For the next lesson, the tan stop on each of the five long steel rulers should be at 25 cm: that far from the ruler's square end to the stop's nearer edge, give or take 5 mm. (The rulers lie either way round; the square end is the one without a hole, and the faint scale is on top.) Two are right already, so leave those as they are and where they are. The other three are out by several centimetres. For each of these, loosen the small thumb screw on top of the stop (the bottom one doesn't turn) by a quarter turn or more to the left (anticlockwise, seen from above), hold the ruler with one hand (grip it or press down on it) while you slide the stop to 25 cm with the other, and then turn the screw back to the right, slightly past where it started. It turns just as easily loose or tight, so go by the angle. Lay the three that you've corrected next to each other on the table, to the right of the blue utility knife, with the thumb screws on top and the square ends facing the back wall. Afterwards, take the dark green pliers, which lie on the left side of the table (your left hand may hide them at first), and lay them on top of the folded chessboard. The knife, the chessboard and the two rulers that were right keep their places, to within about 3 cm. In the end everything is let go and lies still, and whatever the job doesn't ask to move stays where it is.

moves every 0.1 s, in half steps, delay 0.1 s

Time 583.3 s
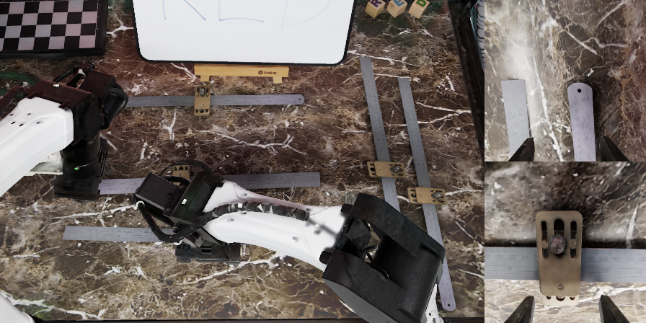C567 R489705291501600495600499499053 L431694320476597491504510599055

R491510508508502501500 L446472591513516531500
R492512506507502499500 L447472592511516532500
R494516505507502499500 L445472593511516532500
R494518505506502498500 L445472596511516532500
R494518505506502498500 L444474597513516534500
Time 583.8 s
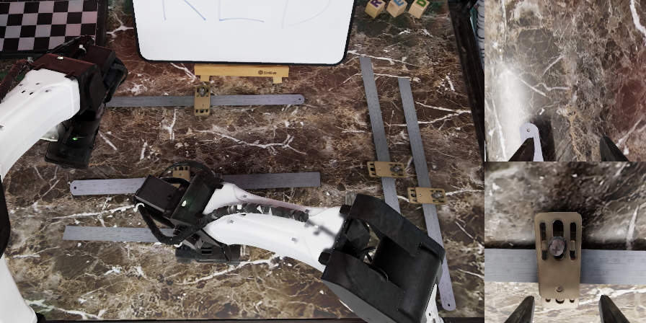C567 R489705291501600496600499499053 L421694336456590498508506599055

R494516505506500498500 L444474597513516534500
R494512505507500499500 L446476601513516534500
R492510506507500499500 L446480603514514532500
R494510505 L446482606516514534500
R497508503 L446484601514514532500
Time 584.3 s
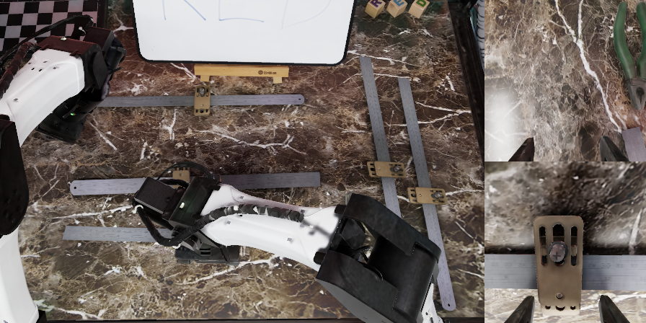C567 R489706292502600497600498499053 L412694351438579505513505599055

R497504503 L461480580513512525500
L465482574512510521500
L472482569511510519500
L472484569513508518500
L474488562510508515500
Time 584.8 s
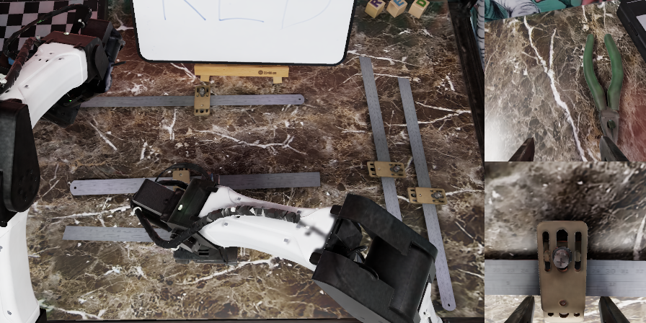C567 R488707292502600499600498498053 L405696361427568510517503598055

L479484552510506512500
L482480550511506509500
L485480547509506508500
L485480544509504508500
L485482544509504508500
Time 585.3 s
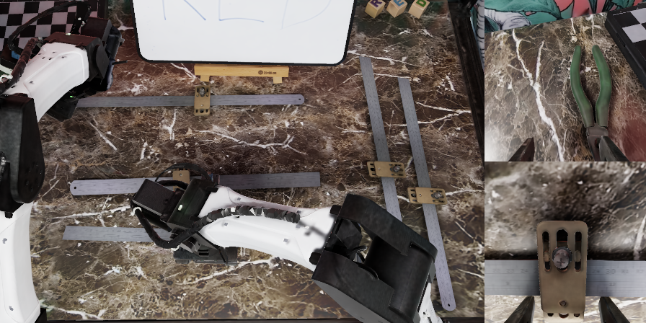C567 R488707292502600499600498499053 L402698366423562513519503598055

L484484543509504508500
L487482540508504506500
L488480536507504505500
L492478531507504502500
L495478528507504502500
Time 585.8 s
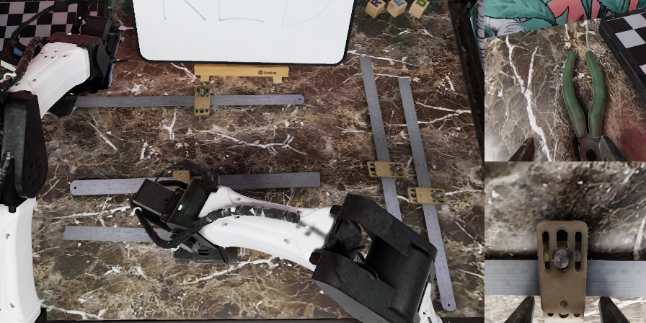C567 R488707292502600499600498499053 L400699369421559514520503598055

L494478526507502499500
L494478524507502499500
L494482521506502500500
L498490513
L501494507
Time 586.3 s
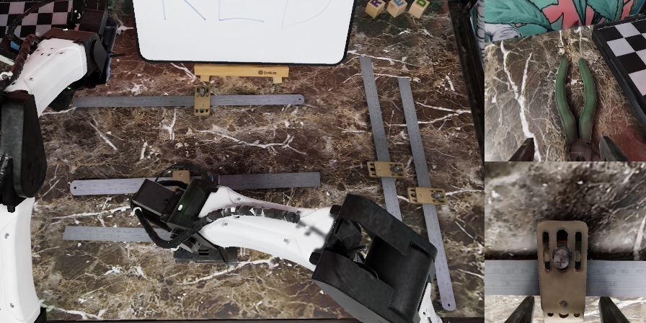C567 R488707292502600499600498499053 L400697372421559516521501598055

L501496504
hold
hold
hold
R499500496498500501460
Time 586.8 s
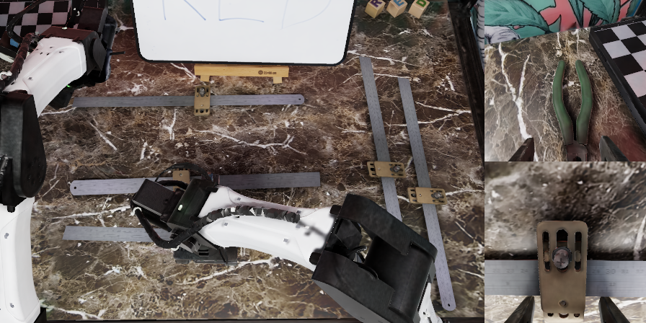C567 R488707292502600499600498499053 L400696372421558517522501598055

R498498494498500501460
R498498494498500501464
R499498496500500500469
R499492496500500500469
R500486497500500500469
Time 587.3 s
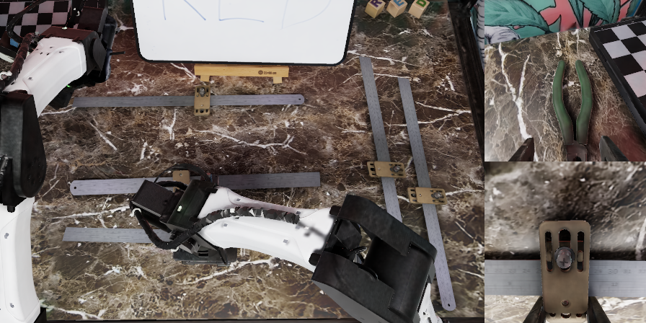C567 R488707292502600499600498499032 L400696372421558517522501598055

R500476497
R500466500
R500450500
R500438500
R512412505501506504490
R526390509502514506490
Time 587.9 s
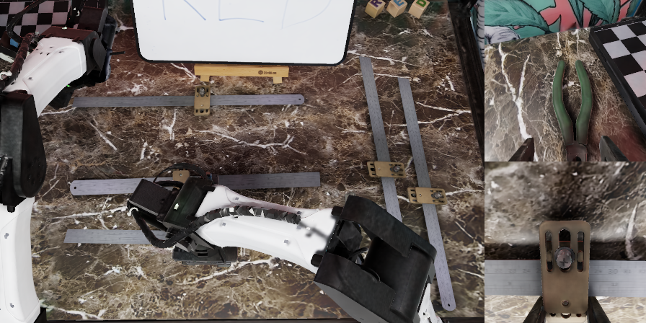C567 R489704291505600497600495499032 L400696372421558517522501598055

R551392514504524507490
R569410520505532509490
R584436526504538505490
R596464521501540502490
R594476518501540502490
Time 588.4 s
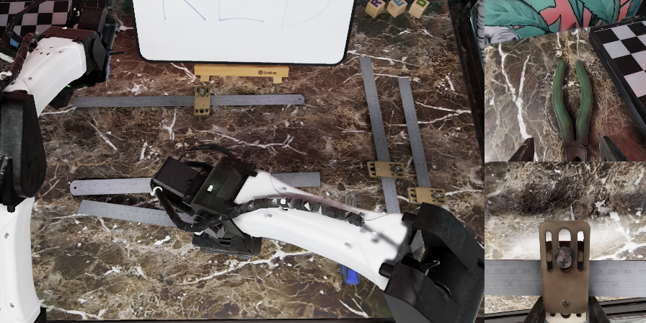C567 R497691292502600498599497487032 L400696372421558517522501598055

R588478517503536503490
R583476521505538506490
R582478522505538506490
R581482521505536506490
R579484522505536506490
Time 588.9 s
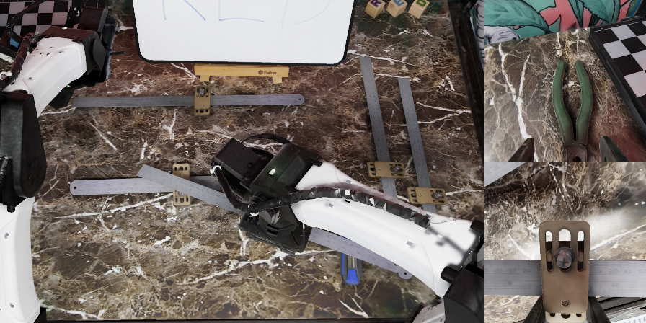C567 R516690295504600496593495464032 L400696372421558517522501598055

R582484522507536505490
R579484522507536505490
R580486524507536505490
R582486525507536505490
R582488525505534503490
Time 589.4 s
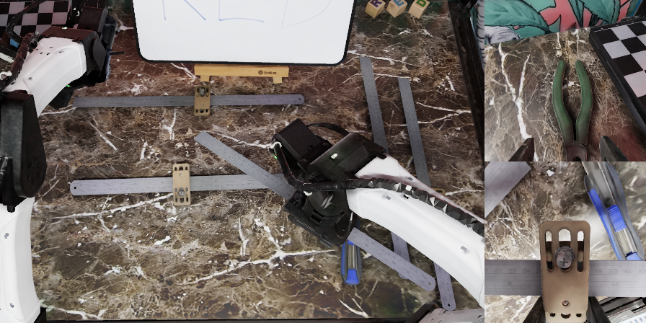C567 R534689299503600496580495441032 L400696372421558517522501598055

R583490527505532503490
R583492527505530503490
R584492526504528502490
R583492530506528500490
R582492532507526502490
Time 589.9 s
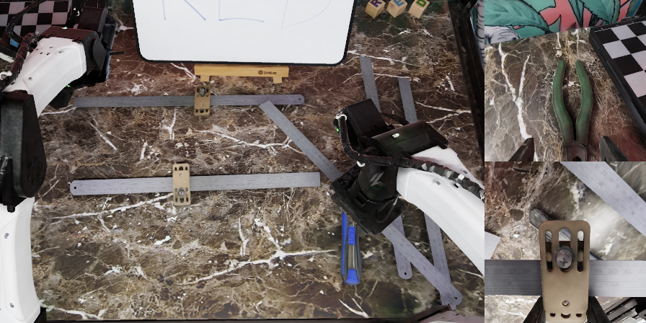C567 R551689304501600495563495422032 L400696372421558517522501598055

R582494532506526500490
R583496537506526500490
R581496544506526500490
R582496551508528501490
R583490558513528500490
